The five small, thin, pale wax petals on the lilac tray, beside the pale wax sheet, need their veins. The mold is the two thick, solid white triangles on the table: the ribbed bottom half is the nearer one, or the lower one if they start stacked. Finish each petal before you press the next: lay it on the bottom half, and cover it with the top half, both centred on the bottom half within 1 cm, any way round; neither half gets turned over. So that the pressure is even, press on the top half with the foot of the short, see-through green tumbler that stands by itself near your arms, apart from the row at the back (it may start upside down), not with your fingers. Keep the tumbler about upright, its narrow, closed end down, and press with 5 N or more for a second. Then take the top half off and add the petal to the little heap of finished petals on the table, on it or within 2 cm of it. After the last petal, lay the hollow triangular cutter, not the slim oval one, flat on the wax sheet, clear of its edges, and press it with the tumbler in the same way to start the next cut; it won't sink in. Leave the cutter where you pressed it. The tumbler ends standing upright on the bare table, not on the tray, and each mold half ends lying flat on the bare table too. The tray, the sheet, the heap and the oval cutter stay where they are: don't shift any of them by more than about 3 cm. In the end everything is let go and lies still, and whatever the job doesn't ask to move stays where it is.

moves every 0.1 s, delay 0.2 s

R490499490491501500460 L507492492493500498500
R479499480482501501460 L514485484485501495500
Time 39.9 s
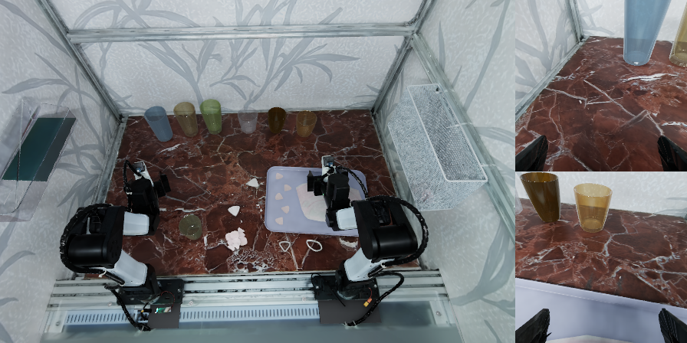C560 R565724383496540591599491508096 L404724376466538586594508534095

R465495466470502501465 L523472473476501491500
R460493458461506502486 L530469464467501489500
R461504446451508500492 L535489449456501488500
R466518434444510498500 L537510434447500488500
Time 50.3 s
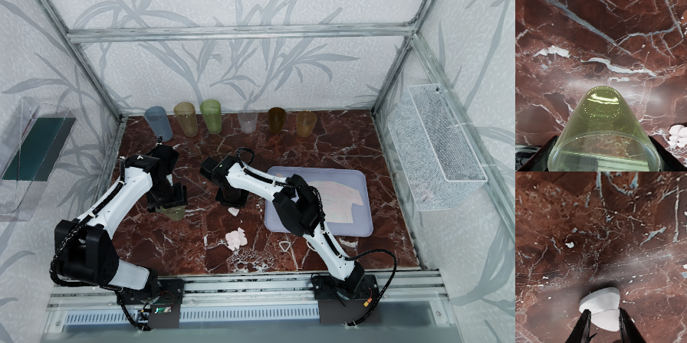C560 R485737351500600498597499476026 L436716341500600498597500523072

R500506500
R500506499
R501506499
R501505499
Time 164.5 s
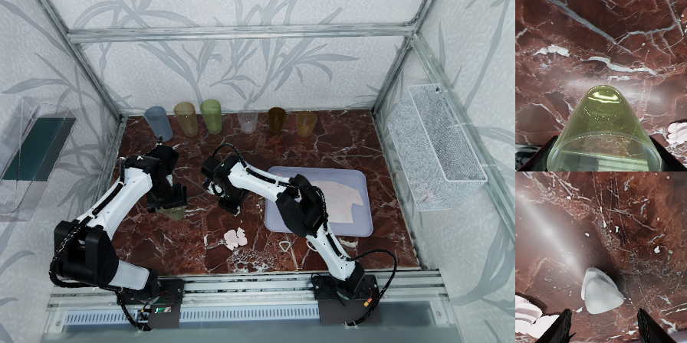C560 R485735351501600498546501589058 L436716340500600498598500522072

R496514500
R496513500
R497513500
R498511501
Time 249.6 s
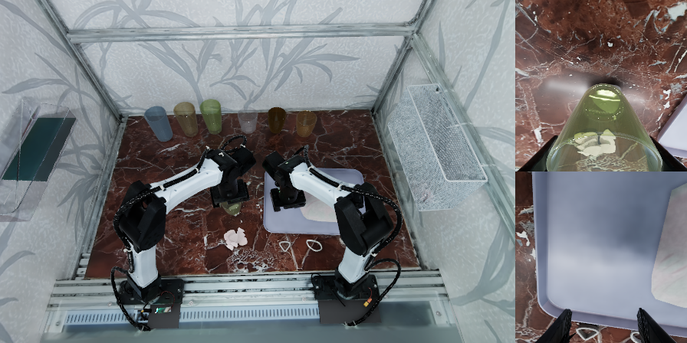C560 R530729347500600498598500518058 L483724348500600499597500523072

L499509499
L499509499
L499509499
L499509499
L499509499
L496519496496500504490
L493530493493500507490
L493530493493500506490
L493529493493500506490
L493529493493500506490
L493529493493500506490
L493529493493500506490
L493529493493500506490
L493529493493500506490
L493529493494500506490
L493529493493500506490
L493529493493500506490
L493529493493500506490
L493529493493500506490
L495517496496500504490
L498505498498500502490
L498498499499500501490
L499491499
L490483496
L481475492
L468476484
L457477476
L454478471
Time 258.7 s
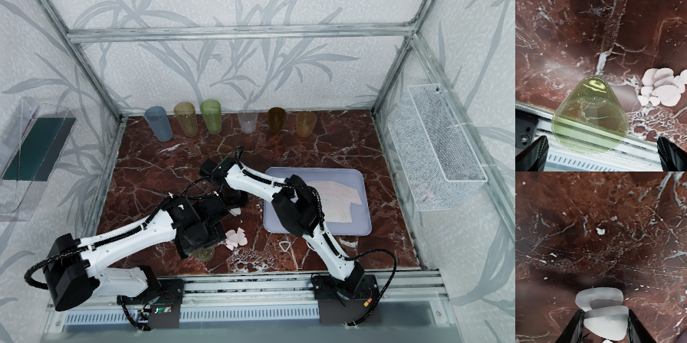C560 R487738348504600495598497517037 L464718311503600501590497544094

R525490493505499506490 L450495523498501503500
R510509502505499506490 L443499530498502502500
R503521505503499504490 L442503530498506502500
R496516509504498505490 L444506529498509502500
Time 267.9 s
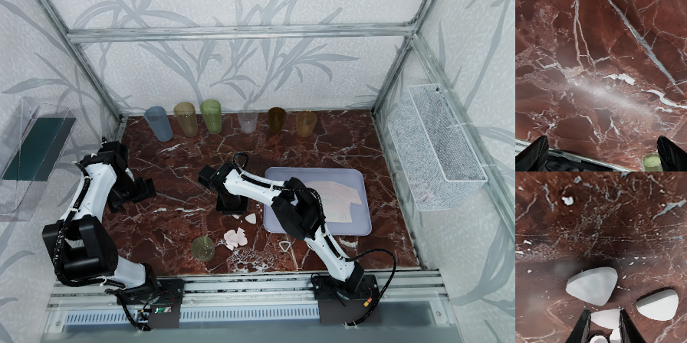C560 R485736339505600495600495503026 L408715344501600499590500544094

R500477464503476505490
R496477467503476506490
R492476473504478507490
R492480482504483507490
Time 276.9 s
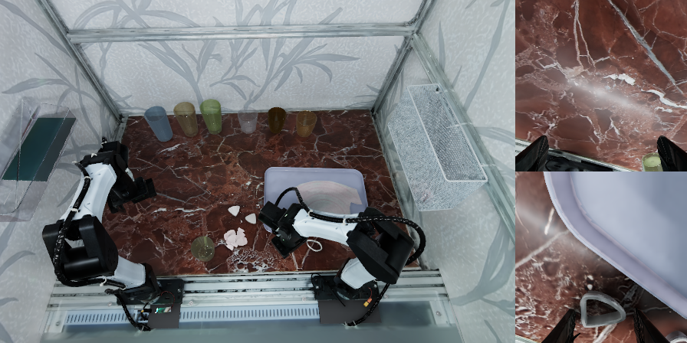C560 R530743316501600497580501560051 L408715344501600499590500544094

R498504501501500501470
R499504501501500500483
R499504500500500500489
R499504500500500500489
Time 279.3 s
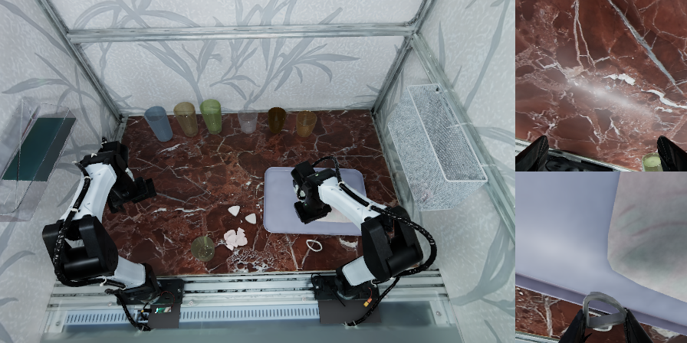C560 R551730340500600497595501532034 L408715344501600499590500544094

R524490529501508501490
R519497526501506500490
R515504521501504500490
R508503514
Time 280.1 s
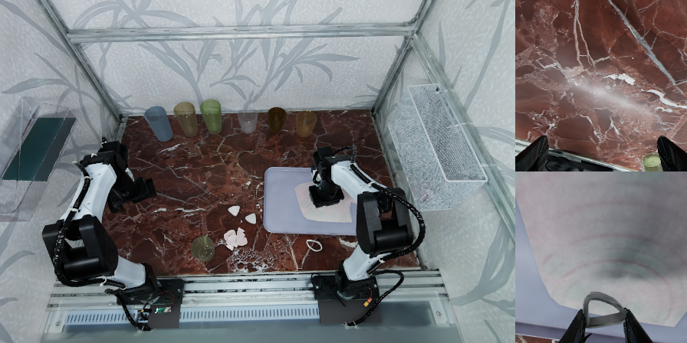C560 R561734352499600497598501519034 L408715344501600499590500544094

R499508501
R499507502
R499506501
R500506500
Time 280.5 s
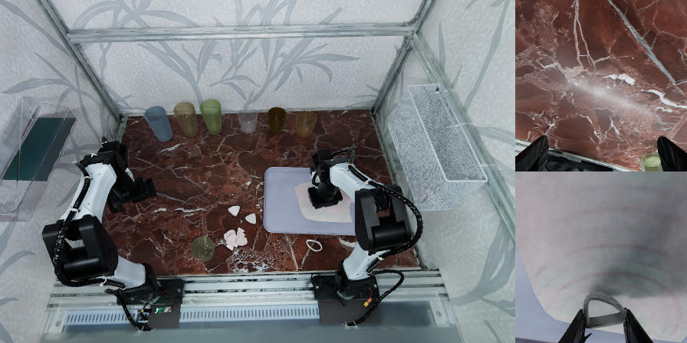C560 R561739352499600498598501519034 L408715344501600499590500544094

R499505500
R499505501
R499502501
hold
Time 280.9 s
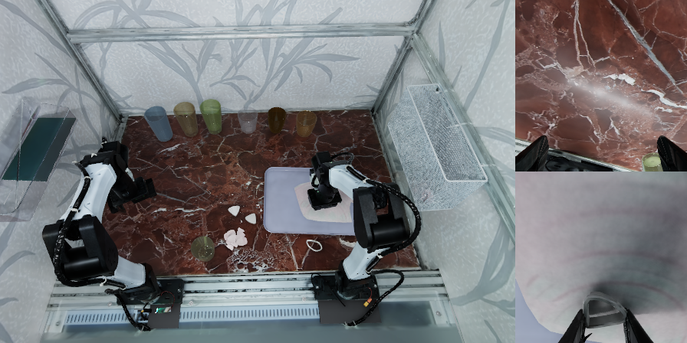C560 R561741352499600498598501519034 L408715344501600499590500544094

hold
hold
R500499499499500500519
R500499499500500500519
R500499500500500500514
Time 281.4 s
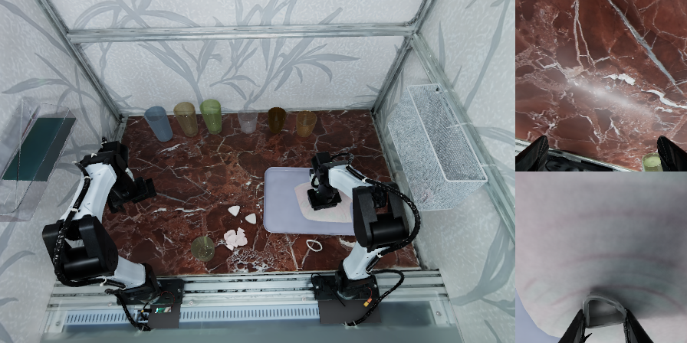C560 R561741352499600498598502520037 L408715344501600499590500544094

hold
hold
hold
hold
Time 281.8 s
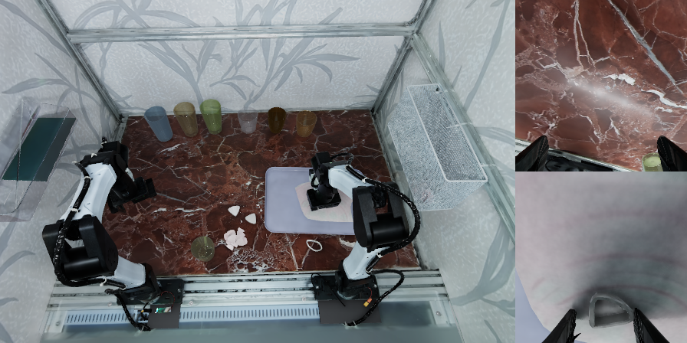C560 R561741352499600498598502520051 L408715344501600499590500544094

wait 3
R501484500
R501469500
R500455500
R499446503
R492443497502499501540
R485445490500497501540
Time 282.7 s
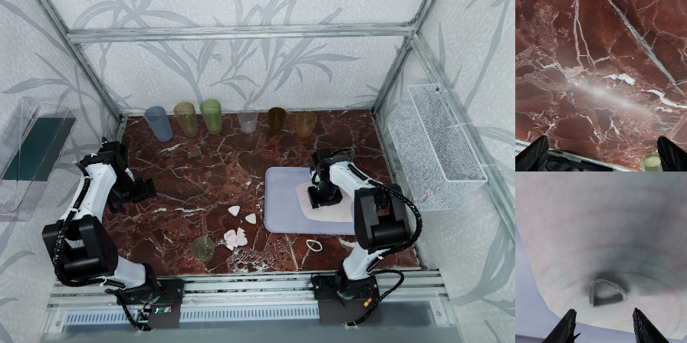C560 R561733354500600498598501520051 L408715344501600499590500544094

R466458480499493501525
R449470473499490501505
R439483469499489501500
R438489471500490502500
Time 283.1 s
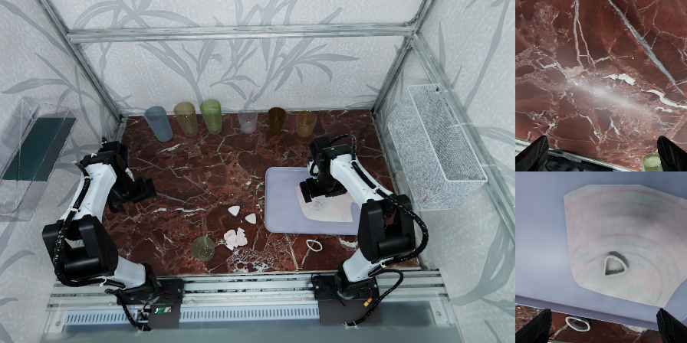C560 R552720351500600499596500529094 L408715344501600499590500544094

R439490475502492502500
R438490478502493503500
R436491480502493503500
R436494480501493503500
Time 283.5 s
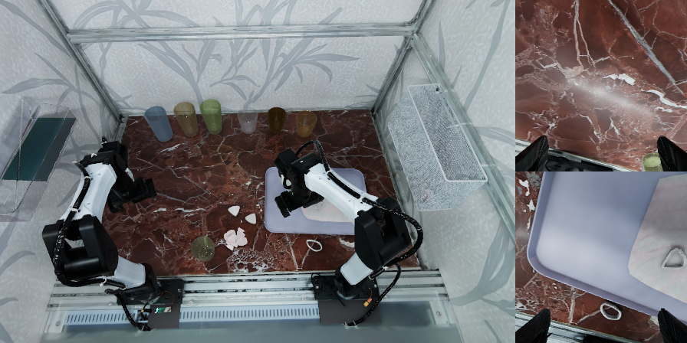C560 R530718339501600499588500547094 L408715344501600499590500544094

R436497478501493502500
R436496477501493502500
R436495478501492502500
R437495479501492502500
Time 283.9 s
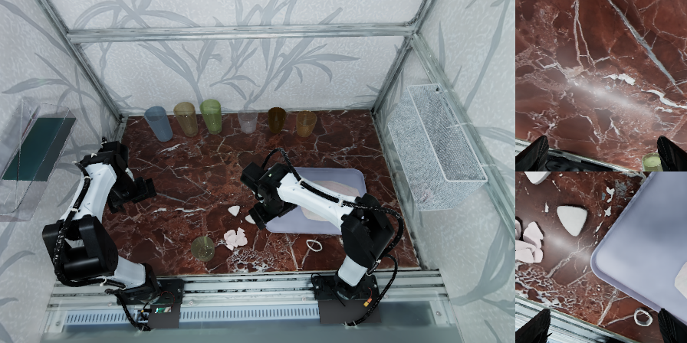C560 R512718332500600499582500558094 L408715344501600499590500544094

R437496478501492502500
R438496477501491502500
R438496476501491502500
R439496475501490501500
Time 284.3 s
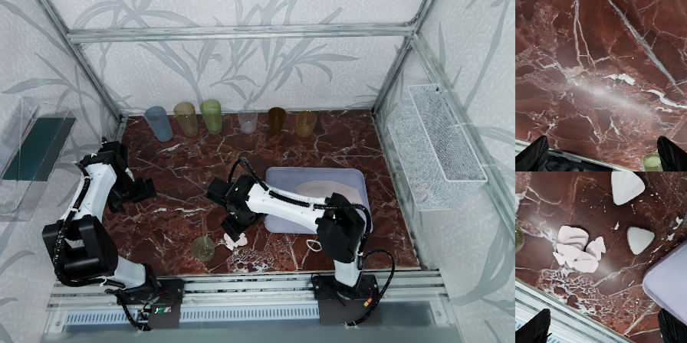C560 R488718323499600501572501570094 L408715344501600499590500544094

R439496475500490501500
R440497475500489500500
R455497479500492499500
R470498483500494498500
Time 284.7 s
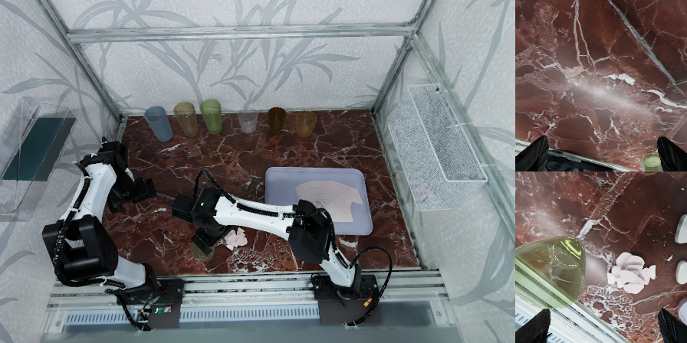C560 R468718316496600502563501578094 L408715344501600499590500544094

R490498489499497497500
R499496494
R502497497
R501497498
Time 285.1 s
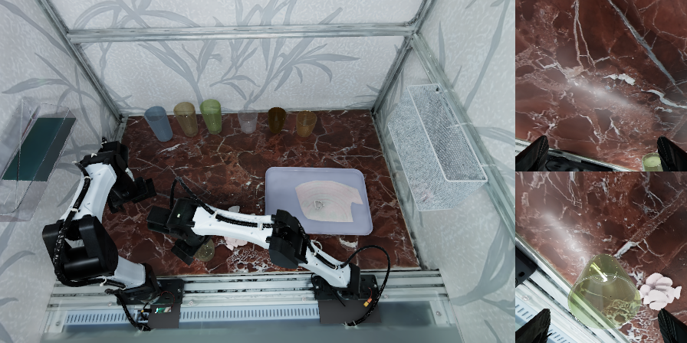C560 R460719312497600502558500582094 L408715344501600499590500544094

R498497499
R497497499
R497498499
hold
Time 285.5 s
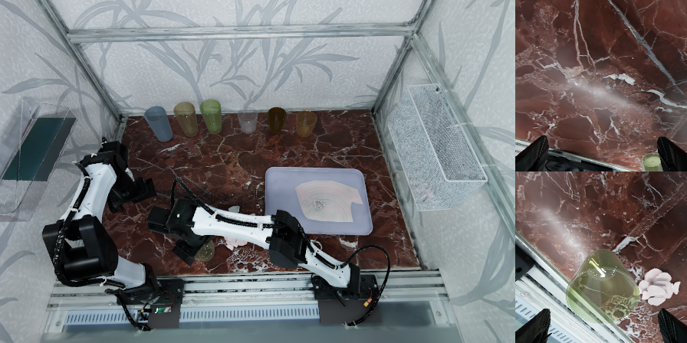C560 R461718312498600501558500582094 L408715344501600499590500544094

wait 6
R500507499
R500514499
R501521499
R500522500
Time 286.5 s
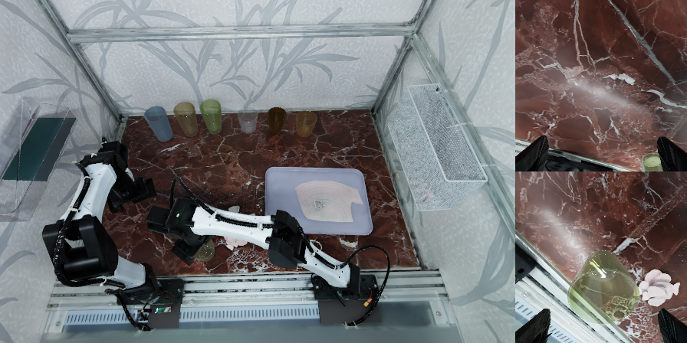C560 R461720312499600501558500582094 L408715344501600499590500544094

R497518500501500504500
R494514501501500505500
R494505501501500506500
R492495502501500507500
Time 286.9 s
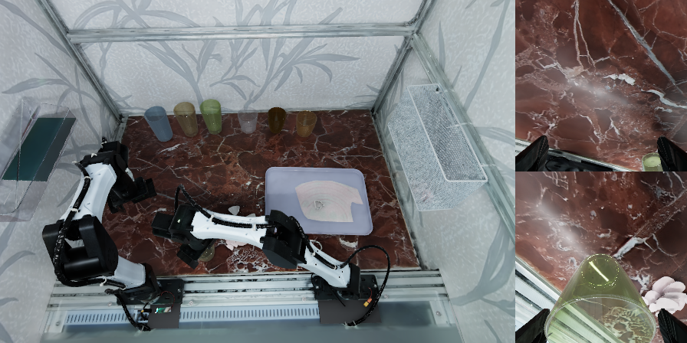C560 R463731311503600500558498582094 L408715344501600499590500544094

R494491501501500506500
R496489500501500505500
R498489500501500504500
R499489500501500504500
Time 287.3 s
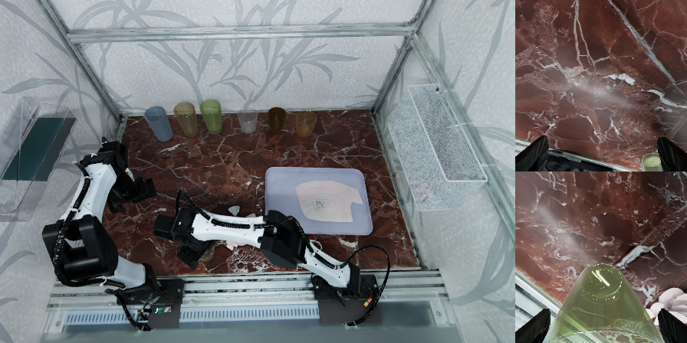C560 R461732311501600501558499582094 L408715344501600499590500544094

R499489500501500503500
R498489500501500503500
R498492500
R499497500
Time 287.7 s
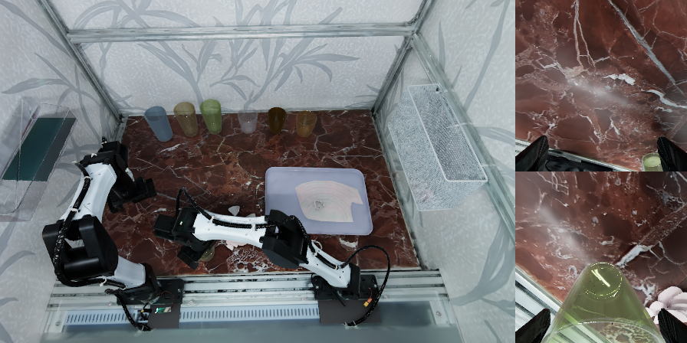C560 R461729311498600501558500582094 L408715344501600499590500544094

hold
hold
hold
R500501500500500500460
R500501501500501500460
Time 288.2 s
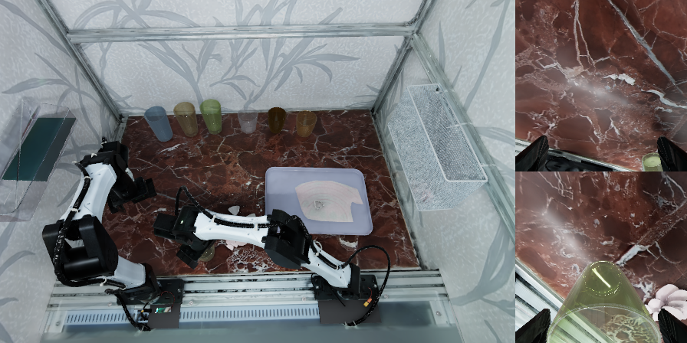C560 R461729311498600501558500582094 L408715344501600499590500544094

R500501501500500500476
R500501500500500499480
R500500500500500500480
R500501500500500500480
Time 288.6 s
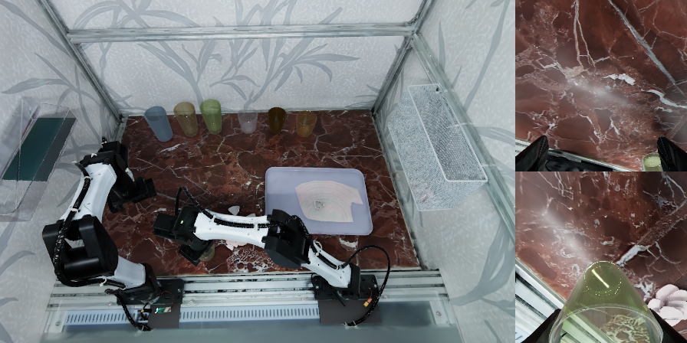C560 R461729311497600501558500582072 L408715344501600499590500544094

R500488501
R500475500
R507467503
R515468506
R532477509499500497490
R542480514499500497490
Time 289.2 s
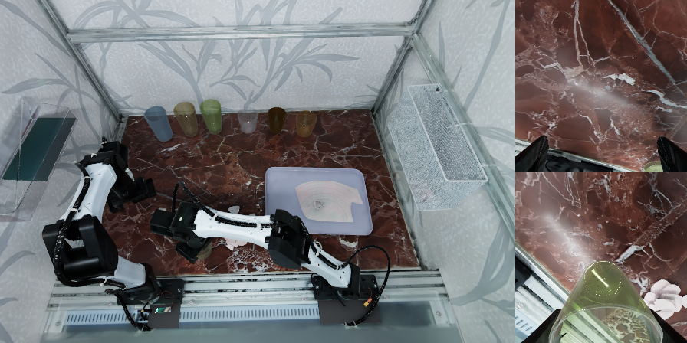C560 R460722312495600502558501581072 L408715344501600499590500544094

R547482517
R533487512
R529494512
R531501512499497500490
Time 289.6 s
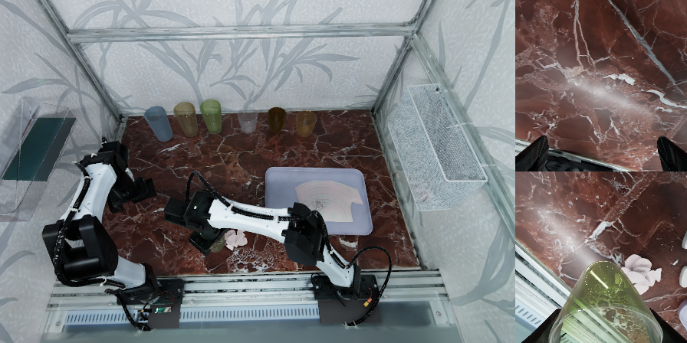C560 R474715318497600502561500579072 L408715344501600499590500544094

R539505514499497499490
R540502518500497501490
R537500520501497503490
R536500518501496503490
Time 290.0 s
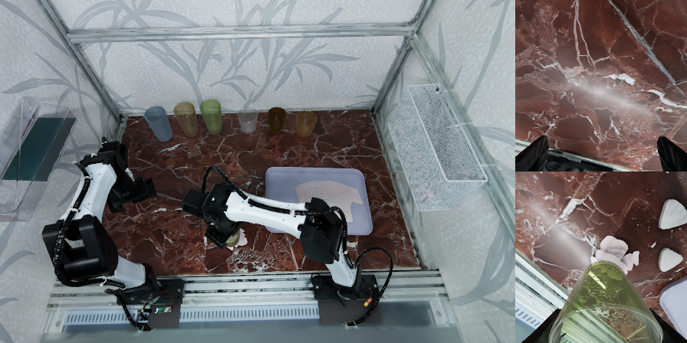C560 R486716322500600501561499579072 L408715344501600499590500544094

R535501518500496502490
R536502518500495501490
R537503517500495501490
R538504516499495501490
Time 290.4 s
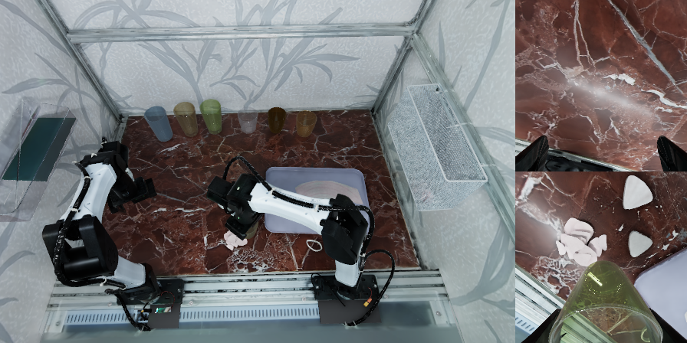C560 R501716329499600502561499579072 L408715344501600499590500544094

R538503515499495501490
R537503515499495501490
R537504515499495501490
R538504515499495501490
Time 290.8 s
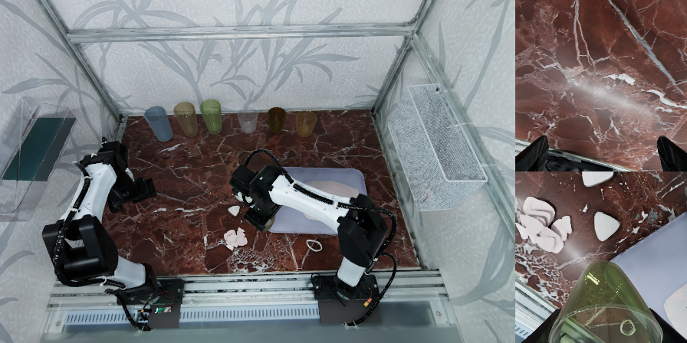C560 R513716334499600502562499579072 L408715344501600499590500544094

R538504515499494501490
R538504514498494501490
R537504514498494501490
R537504513498494501490
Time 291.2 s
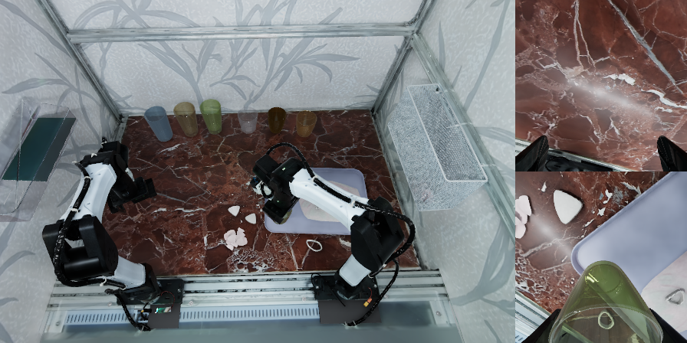C560 R526716340499600502562499578072 L408715344501600499590500544094

R537504513498494501490
R538504513498493501490
R537505513498493502490
R537505512498493502490
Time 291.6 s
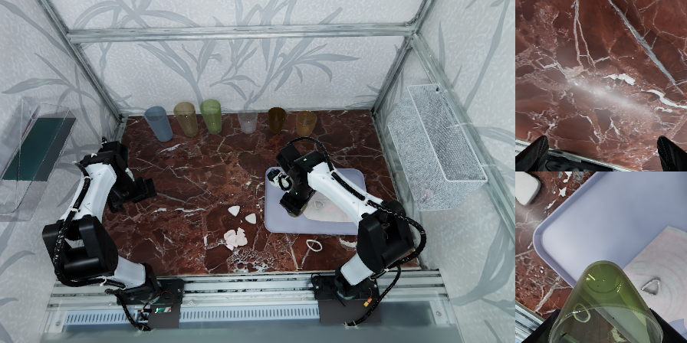C560 R540716347498600503563499578072 L408715344501600499590500544094

R537504512498493502490
R536504513498493502490
R522504508498493502490
R516505507498493502490
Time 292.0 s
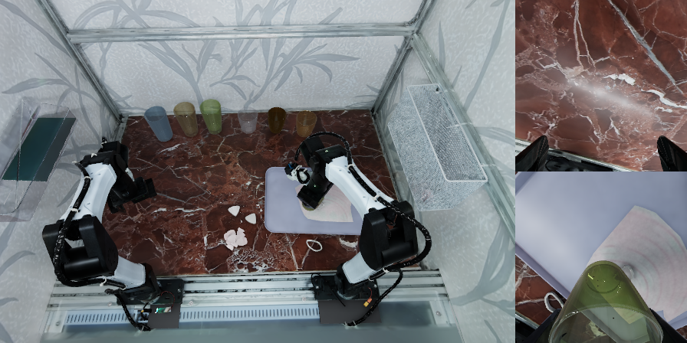C560 R554716352498600503563499578072 L408715344501600499590500544094

R514506508498494502490
R509514507498495502490
R505520505497496502490
R498524503497496502490
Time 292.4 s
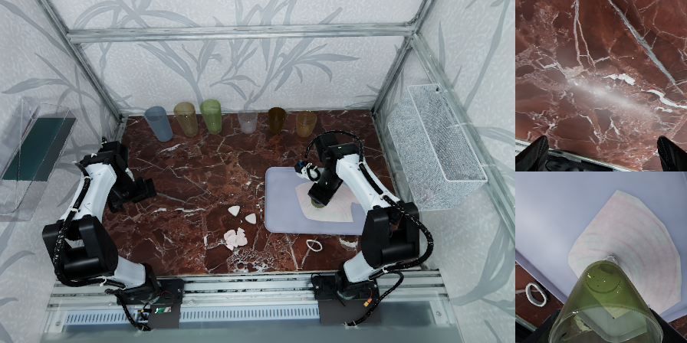C560 R560717354498600503561499579072 L408715344501600499590500544094

R497524499496496502490
R496522498496497502490
R496519499497497502490
R496518499497498502490
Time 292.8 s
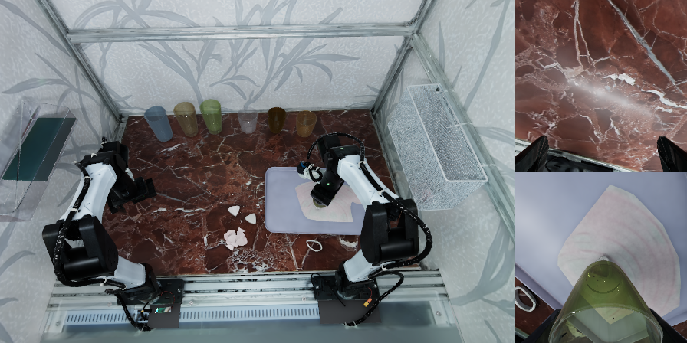C560 R560721355498600504560498580072 L408715344501600499590500544094

R496519498496498502490
R496519498496498502490
R496520497496498502490
R496517497496498502490
